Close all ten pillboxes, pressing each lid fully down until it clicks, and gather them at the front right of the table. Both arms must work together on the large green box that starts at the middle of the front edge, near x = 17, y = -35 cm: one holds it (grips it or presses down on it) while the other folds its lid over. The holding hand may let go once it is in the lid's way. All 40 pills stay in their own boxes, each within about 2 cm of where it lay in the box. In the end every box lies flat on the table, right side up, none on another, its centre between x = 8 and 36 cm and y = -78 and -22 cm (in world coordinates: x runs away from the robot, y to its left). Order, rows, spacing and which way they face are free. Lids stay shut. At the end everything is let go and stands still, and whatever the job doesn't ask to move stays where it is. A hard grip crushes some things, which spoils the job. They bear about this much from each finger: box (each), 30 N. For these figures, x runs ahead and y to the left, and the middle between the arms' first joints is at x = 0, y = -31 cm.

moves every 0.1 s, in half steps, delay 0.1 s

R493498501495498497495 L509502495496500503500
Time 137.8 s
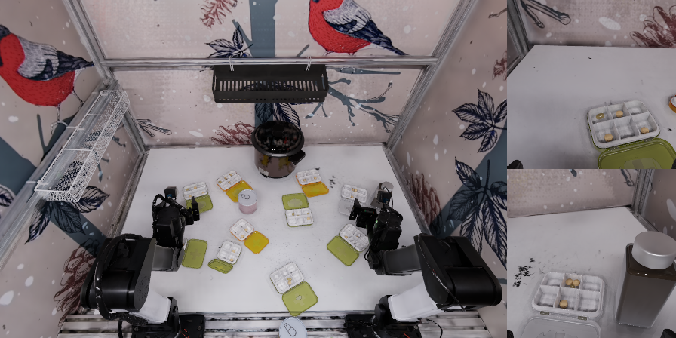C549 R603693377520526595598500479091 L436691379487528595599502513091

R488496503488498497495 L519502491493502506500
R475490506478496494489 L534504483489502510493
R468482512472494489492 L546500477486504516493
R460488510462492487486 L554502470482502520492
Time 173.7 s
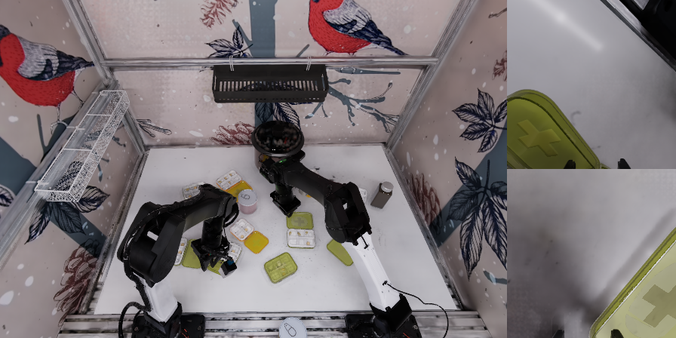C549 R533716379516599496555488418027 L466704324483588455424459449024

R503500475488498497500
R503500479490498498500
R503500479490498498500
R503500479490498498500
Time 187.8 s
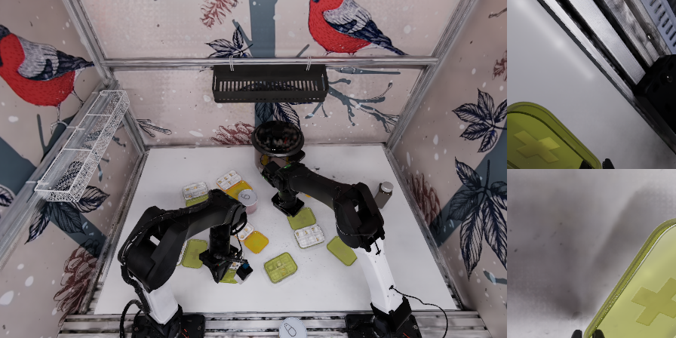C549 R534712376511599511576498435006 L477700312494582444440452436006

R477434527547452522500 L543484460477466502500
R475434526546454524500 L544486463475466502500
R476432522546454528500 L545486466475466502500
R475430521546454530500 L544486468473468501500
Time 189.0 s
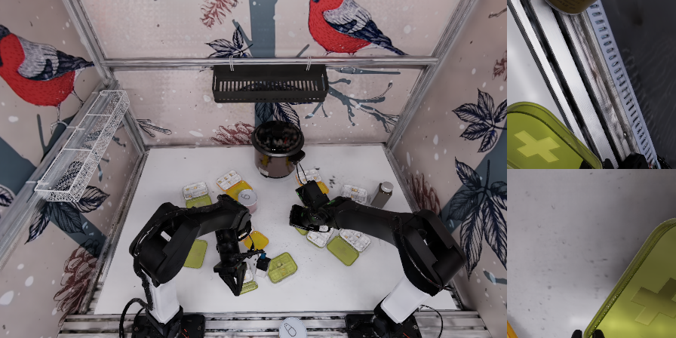C549 R536705364463586536591541494006 L492697302521562425466432435006

R479420508539456549500 L544490490476470491500
R481420507538456551500 L544492492476470489500
R486420502537456553500 L543492494479470488500
R488420501536456555500 L541492497479470488500
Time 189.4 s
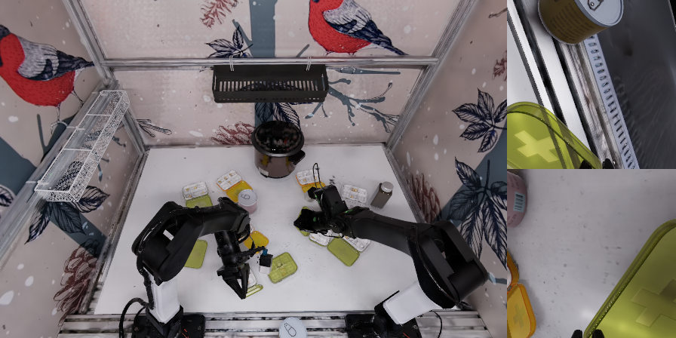C549 R538703361443575534581557512005 L496696300533553422472426438006

R492420498535456556500 L539492501480470486500
R496422498534456555500 L539494503480470486500
R499424497534458555500 L537494502480472486500
R503428499533460553500 L535494505481472484500
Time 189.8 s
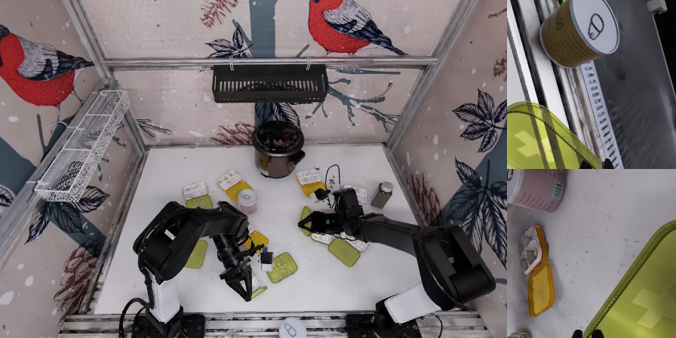C549 R541699359423558528564573525005 L500696299543544421476422442006

R506438496529464551500 L532494506481472484500
R510446498526466548500 L529494509483472483500
R512450497524470547500 L529494509483474483500
R514452498525472545500 L528494511485474484500
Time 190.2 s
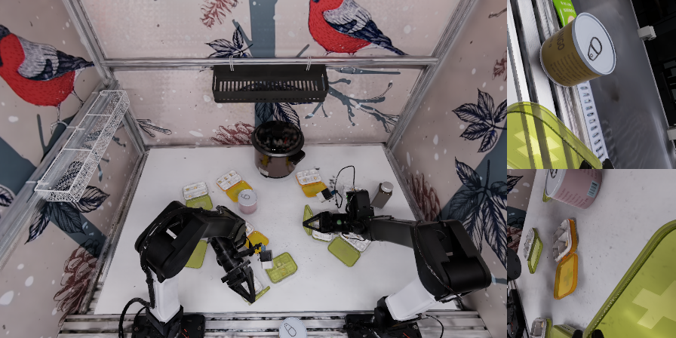C549 R544697358411541520545583533005 L502695298553535423477418447006

R516452499525476545500 L527496513486474482500
R519456498524478542500 L525496514486474482500
R521458499523482541500 L525496514486476482500
R522462501521484536500 L521496512488478483500
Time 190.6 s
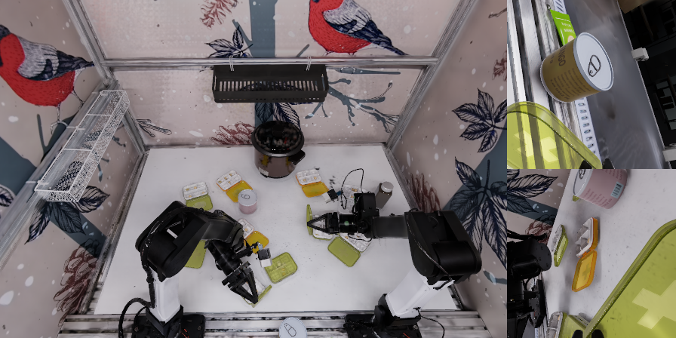C549 R548696358404524515528588537005 L504696298562527427478416450006

R522464504520488533500 L516496512490480484500
R516466503519490525500 L514496513493484488500
R513474506518492517500 L510500511496488489500
R508480506516494512500 L507502510499492493500
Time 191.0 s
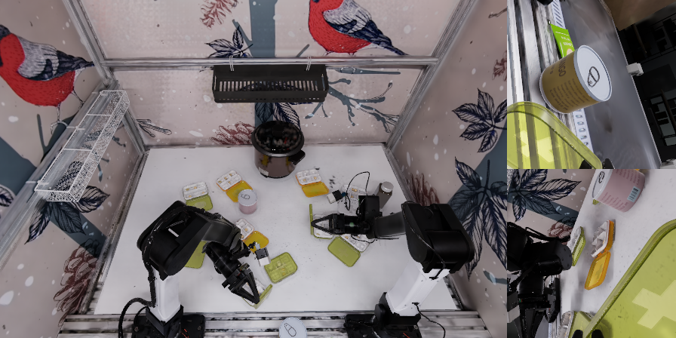C549 R550696357402514512518590540005 L505696298567522429478415452006

R508486506515494509500 L504506506499492493500
R509490509514496509500 L504506506499494493500
R510494511513498506500 L502508505498494495500
R509492513511498505500 L503504508501494494500
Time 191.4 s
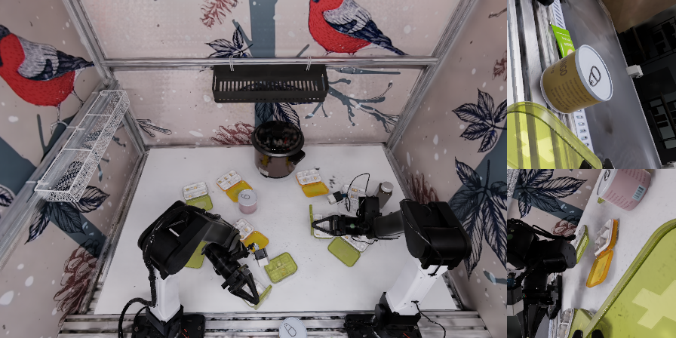C549 R550696357401511510514589543005 L505697297568521429478414453006

R509490513509500504500 L503502508501494494500
R508488515507502503500 L505500509503494493500
R508488515505502503500 L505500509503496493500
R507488512508502502500 L505500509503496495500
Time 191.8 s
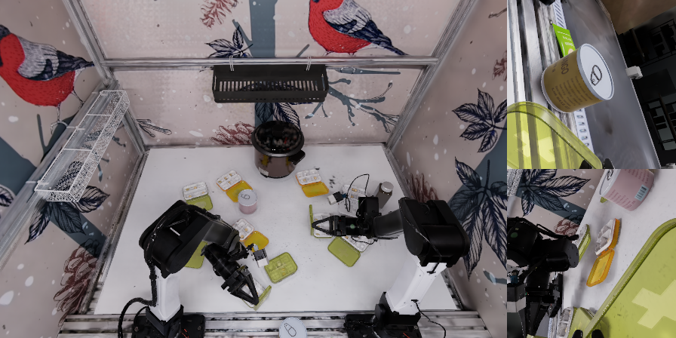C549 R551697357401510510513589544005 L505697297568520430478414454006

R507488512506502501500 L505498509503496495500
R507488512505502503500 L505498509503496495500
R506490511 L504498506
R503490508 L505498504
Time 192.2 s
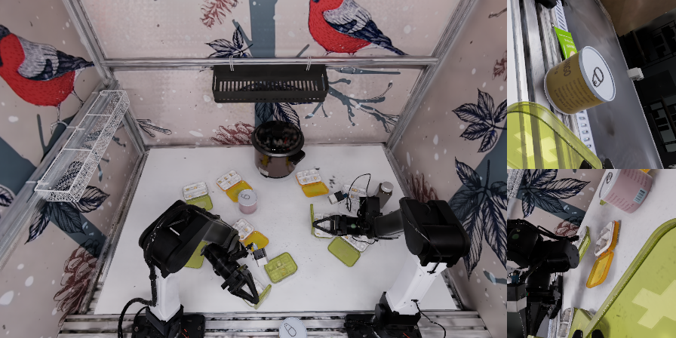C549 R552696358401509511513589544005 L505697298570520431477415452006

R500492504
R498492504
R499494502
R498496499
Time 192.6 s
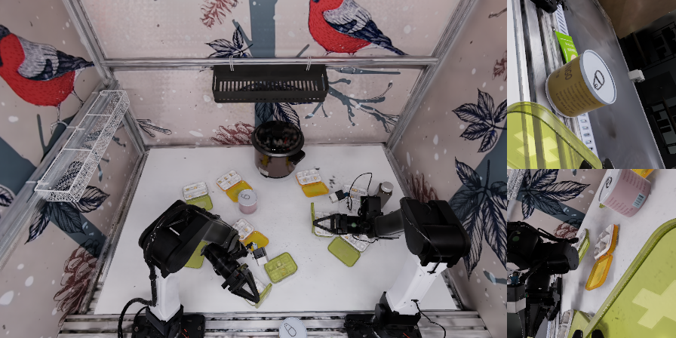C549 R552696359401509512513588545005 L505697299570520432477416452006

R498496499
R499498497
R497498496
R497498496
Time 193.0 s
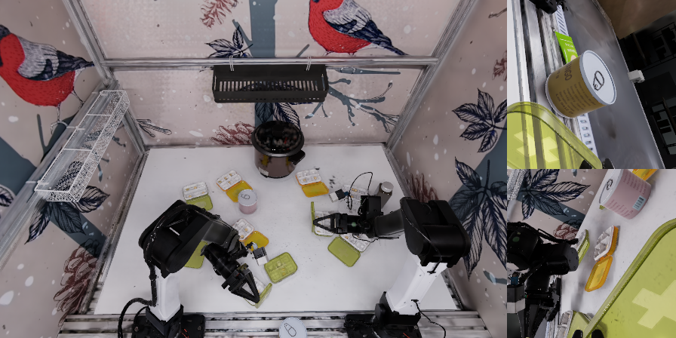C549 R552696359401509512513588546005 L505697299570520432477416452006

R497498496
R500500496
R500500496
R500500496
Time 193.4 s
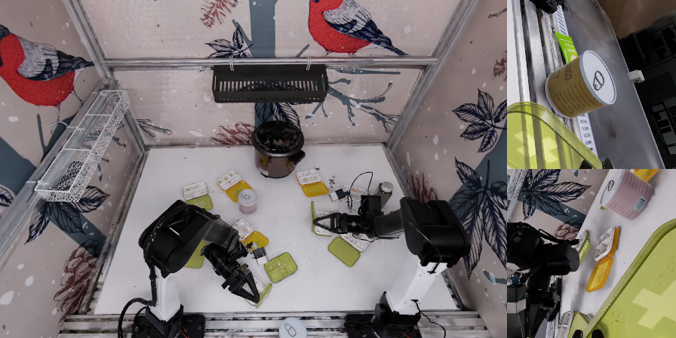C549 R552695359401508512513588546005 L505697299570519432477416452006

R499502497
R499506497
R499510497
R501510498500500500527 L500500500500500500527
R501508498501500498527 L500500500500500500527
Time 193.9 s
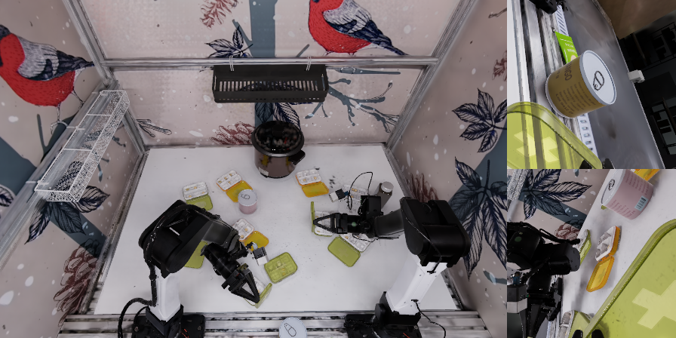C549 R552696359401508511512588546015 L505697299570519432477416452016

R501506498501500498517 L498500499500500500515
R500506500
R499504502
hold
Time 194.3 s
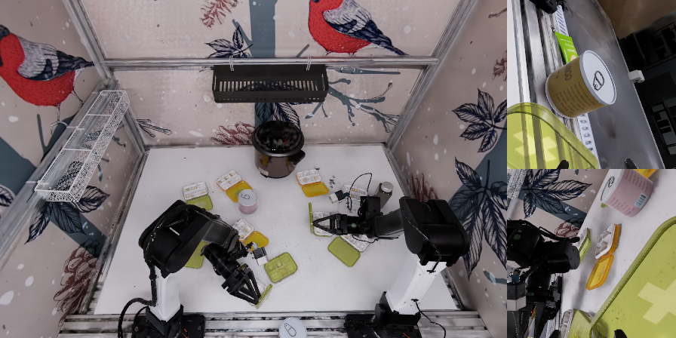C549 R552696358401508511512588546031 L505697299570519432477416452032

R502502505497506492528 L498502499503496508528
R503502508494512484528 L498504499506490516528
R505502509492516479516 L497504501510486522515
R507500510492520474500 L501508507513484524500
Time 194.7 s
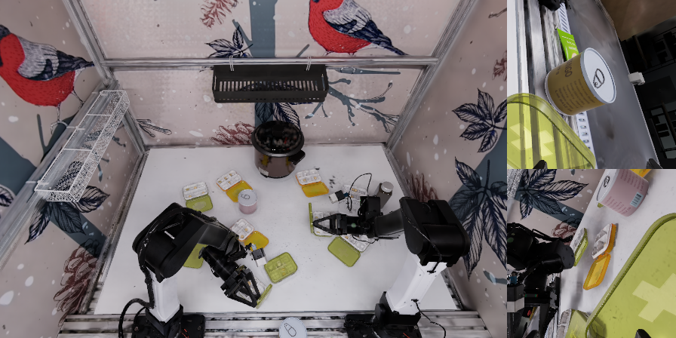C549 R552696359402512514517588545059 L504696297572523435483414451059

R503504508485516466500 L507514514516486536500
R499512506477512459500 L512520517518488546500
R497514507474508452500 L518520519522488552500
R501514507475506449500 L516522523523486555500
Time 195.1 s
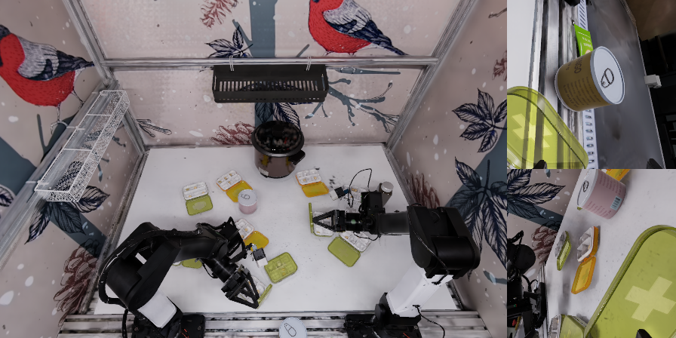C549 R552695362406528518533586539059 L505696297570539440499416446059

R504518500474506448500 L516524527525484556500
R508522497472508447500 L518524533527482555500
R511522496473508445500 L521524536530480554500
R512520499473510443500 L518524537531478552500
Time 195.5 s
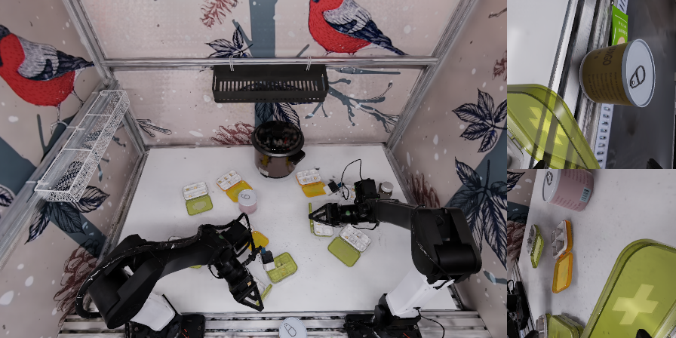C549 R551697364415550514552580528059 L506699297558561445524423440059

R514518504475512444500 L516522541534478551500
R513518506475514444500 L514520542534476549500
R514520507475516444500 L512518541535476547500
R516524508473518443500 L507520541537474548500
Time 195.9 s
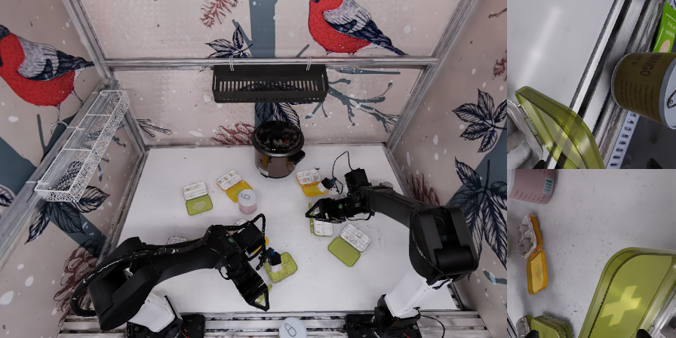C549 R550697366430570511571567522059 L508702299544579457544439434059

R519532507473520443500 L501516540537472548500
R522534506473522443500 L496512538537472548500
R524532500474524442500 L487510542533470542500
R526528497477524441500 L481512546529470533500
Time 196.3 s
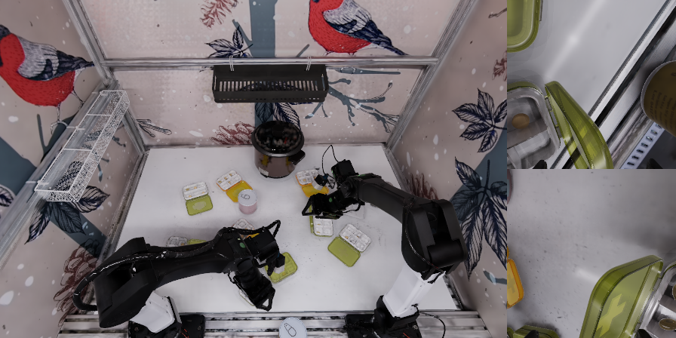C549 R550700368449586507586550512059 L507703300527592470562460432059

R536522493480526449500 L470510554522474524500
R548520492481526456500 L464506558517478515500
R573514490484524468500 L453504567521486516500
R590510491488520479500 L443506575527490522500
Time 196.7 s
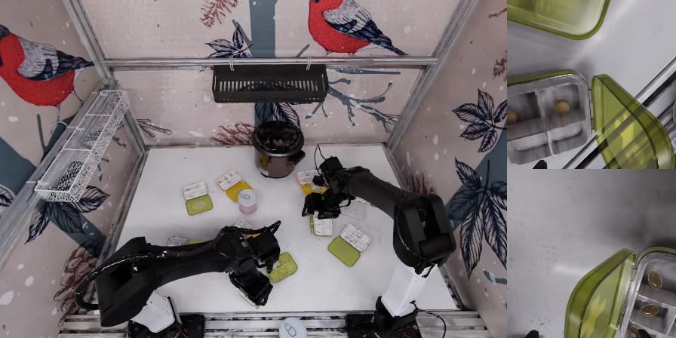C549 R553702368466594503594534502059 L502705306520595477573470438059

R604508491490516473500 L443512570536498528500
R608510491495510464500 L447514570540502532500
R594514487495504454500 L461522565542504533500
R587516488496500447500 L469530563541504535500
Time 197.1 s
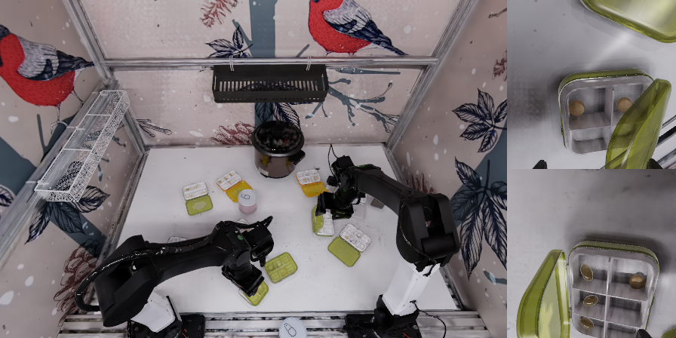C549 R567704369477597502597523494059 L494707312507599488577487437059

R574524493496500447500 L481532551537504529500
R567532498496500447500 L491530542532502522500
R548536501497500454500 L496526536529500514500
R533532500497502463500 L502526529524498509500
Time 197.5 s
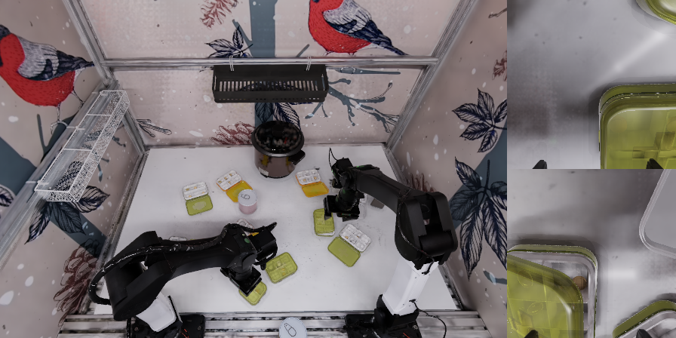C549 R574708368497600500600503495059 L491710315495600496575501434059

R523528502500502471500 L499528526522498510500
R520532500500504476500 L499532526520496509500
R515526500502506481500 L497532525519496507500
R514526498501506483500 L496532522519496507500
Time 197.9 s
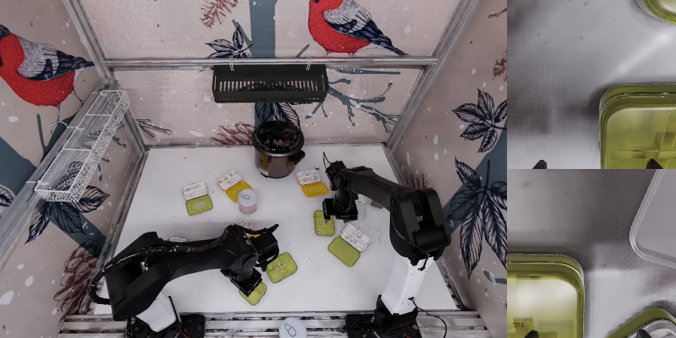C549 R575710368504600499600496497059 L491710315494600498575503434059

R515526496500506485500 L492504516517498506500
R513526495500506487500 L487476509515498505500
R513526495500506487500 L487476509514498504500
R512496488501506489500 L519446498510496498500
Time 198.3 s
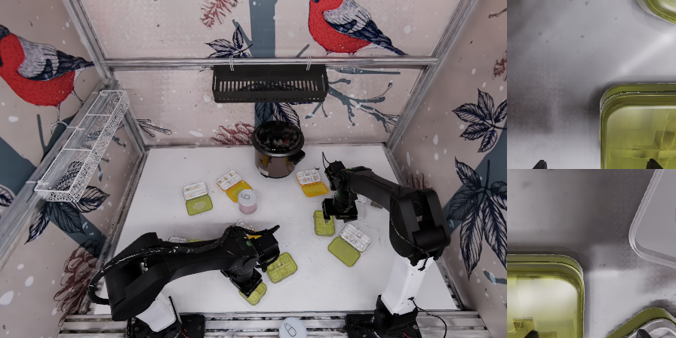C549 R575710368504600500600496497059 L491709314493600499575504434059

R510464478500506491500 L553420490506496492500
R499454484501506494500 L555428495507498490500
R489444490502506496500 L536454504508496493500
R482444500504506497500 L502486505506494501500
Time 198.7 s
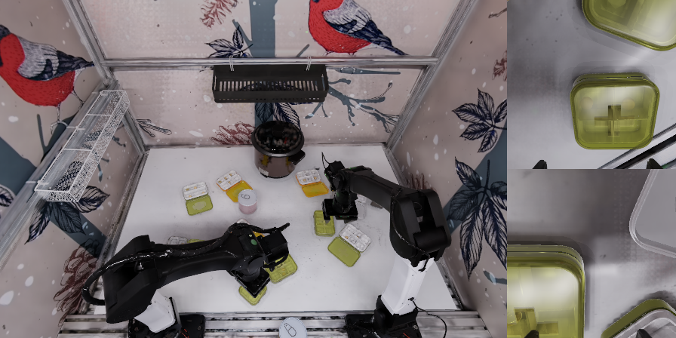C549 R574708367505600499600495497059 L498700312497600499575502434060

R484450501504506497500 L497492507506494501500
R488458497501506498500 L502492510507496499500
R493466492501506498500 L506492511508498497500
R494470493501506498500 L506492511508498497500
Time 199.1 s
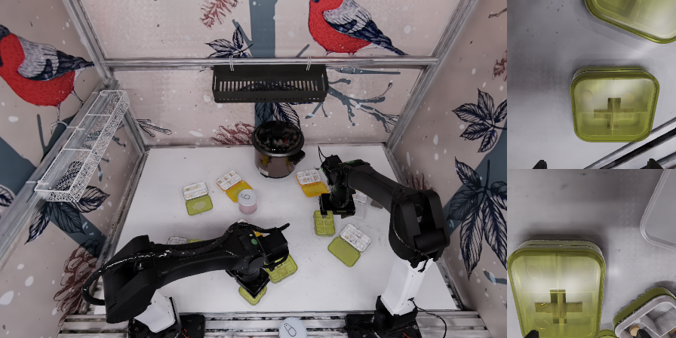C549 R571703368503600500600497497059 L496700311495600498576502435060

R494472495502506496500 L507494510508498497500
R493468497504506497500 L507494510508500497500
R494470499504506497500 L507494508506500496500
R499476497502506496500 L507494508
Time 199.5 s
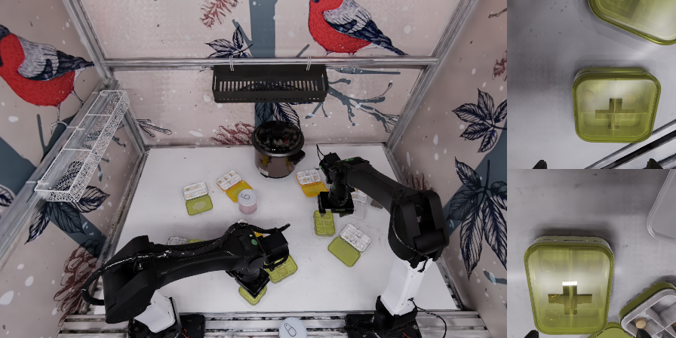C549 R569701369502600500600498497059 L497700312495600500576504436060

R502480496502506496500 L506496505
R504484495502506496500 L505498504
R505486494500506496500 L505498503
R505486494503506495500
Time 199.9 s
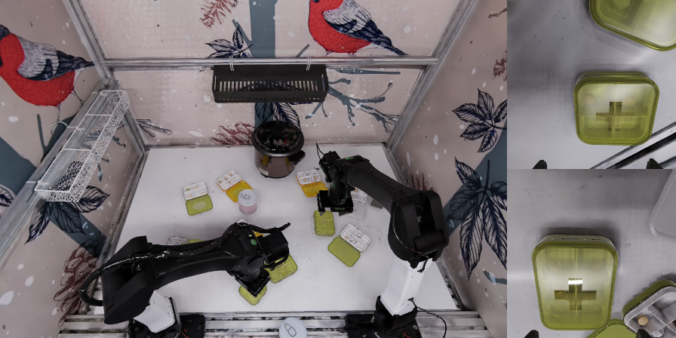C549 R568700369501600500600499496059 L497699312497600501576504436060

R506486496503506495500
R505488498502504496500
R505488498
R506488501
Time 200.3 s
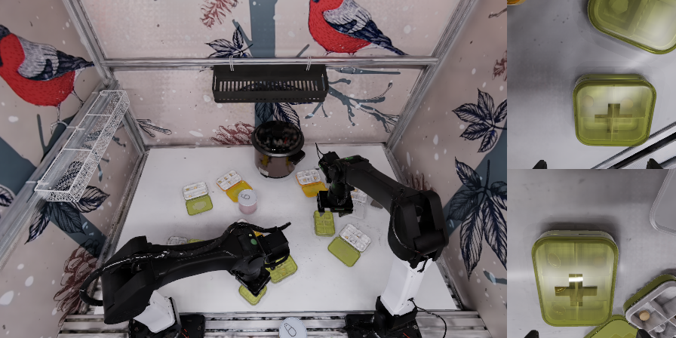C549 R568699368502600499600498494059 L498699313497600502577503436060

R505492503
R504496502
hold
hold
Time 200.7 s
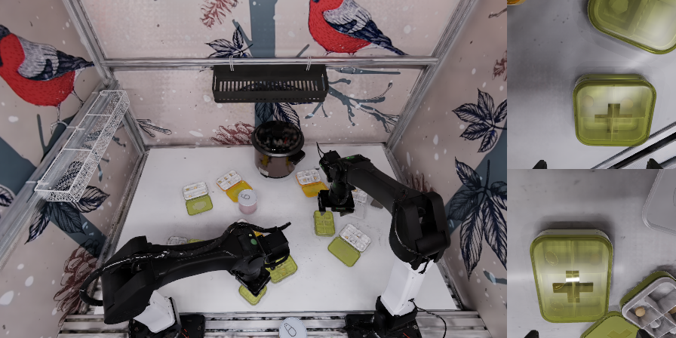C549 R569698368503600500600497494059 L498699313497600502577503436060

hold
R502502492503492499500 L500502504501504503500
R505504485503484499500 L502504510501508503500
R507506470504470500490 L504506520503514504490
R510512460504458500490 L503508526505518504490
R509516458505450498488 L505512531506522507488
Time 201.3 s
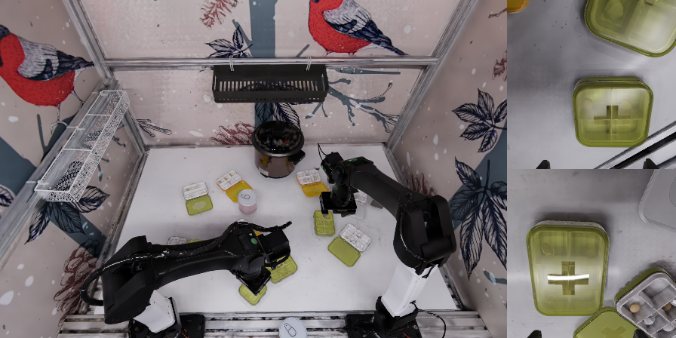C549 R570697364503600502600497502050 L499699314498600503574504433050

R508516460507446499493 L505514537506524507493
R508516464510444498489 L506514538507524508490
R508516464510442498493 L506514538508526506493
R508516464508442497490 L506512538508526506490
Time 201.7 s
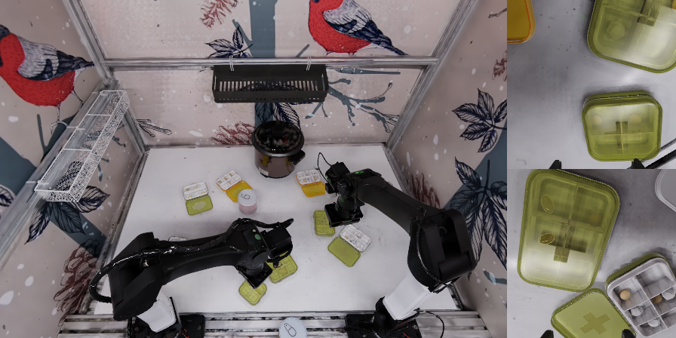C549 R572698355504600506596495526037 L500700318496600506566507426037

R508518464509442495493 L506512540507526508493
R509518462507442494489 L506514540507524508490
R507518461507442494493 L506514540507524508493
R509518462507444494500 L505514537505524509500
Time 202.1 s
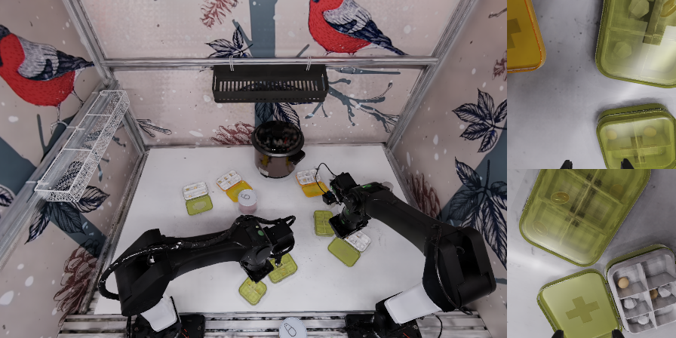C549 R575699348504599511587492549025 L501700323495599510558511419025

R507518461507444494500 L506514540505526509500
R508520460508444493500 L506514538507526510500
R507518461506442492500 L505514537507526510500
R507518461506442492500 L506514538507526510500
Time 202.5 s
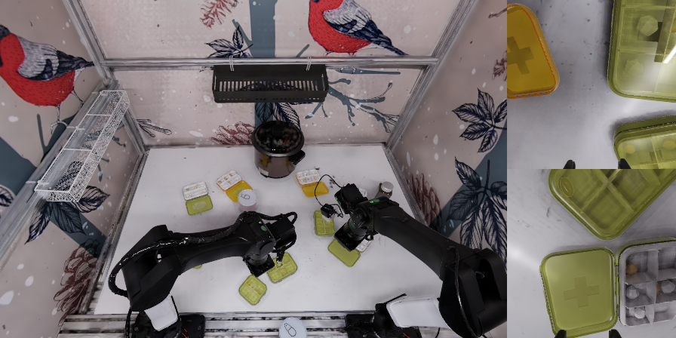C549 R576700341503599516571486569025 L502701328493599514548515414024

R509518462504444491500 L506514540507524510500
R509520458505444489500 L506516540507524510500
R508520460505446489500 L505516537505524509500
R505520471502458492500 L502514529504518506500
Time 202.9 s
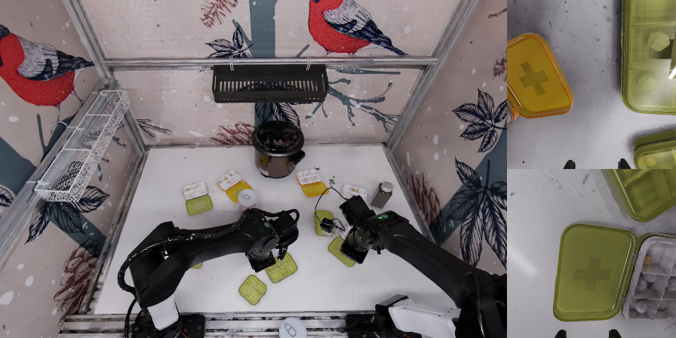C549 R578701334503598521551480583025 L504702332492598517539519410024

R505518476502464492500 L503512528504516506500
R504518478499468493500 L502512525504514506500
R505520476499468493500 L503514526503514508500
R504518478499472493500 L502514523501512507500
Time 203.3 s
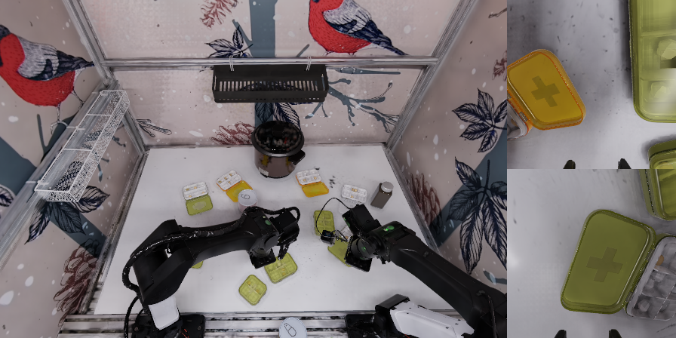C549 R579701332503597524538476589025 L505702335492598520532521408024

R502518481496478494500 L500514518501510507500
R503518479496478494500 L499512517502510505500
R504518478496478494500 L499512517502510505500
R506520472496478494500 L500514520502510505500
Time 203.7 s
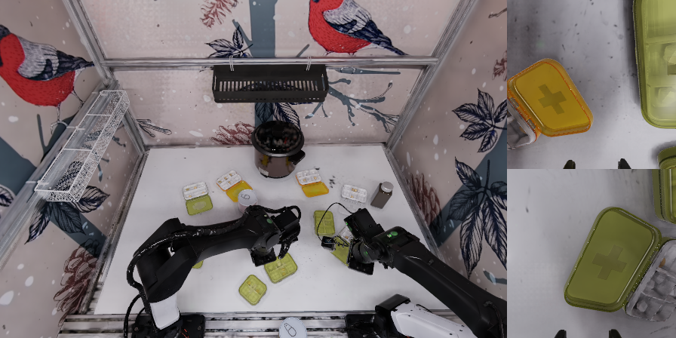C549 R580701330503596527529474592025 L505702337491597521528523407024

R504520478496482494500 L499514517502506505500
R504520482494486495500 L498514514500504504500
R501518487493490497500 L497512512
R501518489493494497500 L498510510
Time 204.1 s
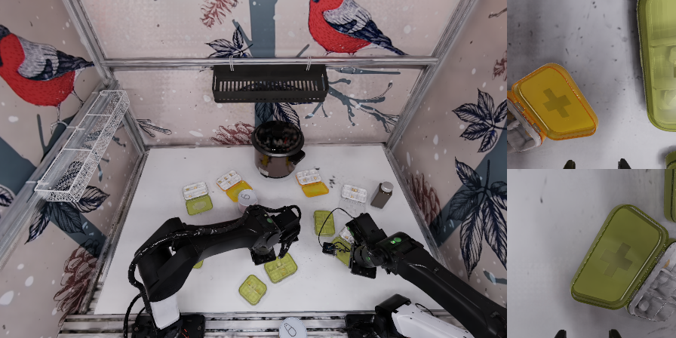C549 R580701328502596528524472593025 L505703338491597522526524406024

R501518489493494497500 L498512510
R501518489493496497500 L498512508
R500516491492496498500 L497510507
R500510496 L498506504
